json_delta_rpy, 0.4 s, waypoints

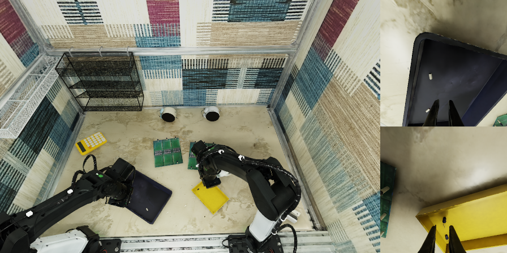R 244 -142 35, 3 4 -100, -95 -30 -4, 16. L 185 189 59, 18 -11 -98, 95 -24 21, 13. Camera -127 -61 884, 63 -1 -77, -3 -100 -1

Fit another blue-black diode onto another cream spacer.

{"right": {"position": {"x": -0.3, "y": -3.0, "z": 4.8}, "rotation": {"roll": 0.2, "pitch": -0.3, "yaw": -0.7}}, "left": {"position": {"x": -7.9, "y": 6.0, "z": 1.1}, "rotation": {"roll": 1.4, "pitch": 3.3, "yaw": 1.7}, "grip": 0.12}}
